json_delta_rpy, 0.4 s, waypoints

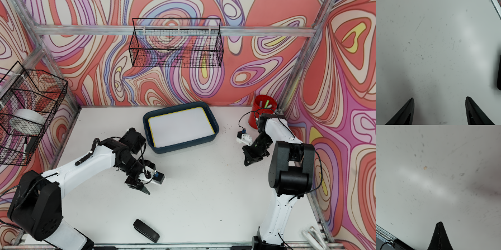R 337 -304 71, -13 29 -95, 37 -87 -31, 0. L 231 90 101, -9 -46 -88, -91 40 -11, 63. Camera -140 -53 883, 65 0 -76, 0 -100 0

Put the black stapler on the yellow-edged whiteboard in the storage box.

{"right": {"position": {"x": 0.0, "y": 0.0, "z": 0.1}}, "left": {"position": {"x": -114.9, "y": 37.9, "z": -13.5}, "rotation": {"roll": -10.4, "pitch": 10.9, "yaw": -9.6}, "grip": 0.69}}
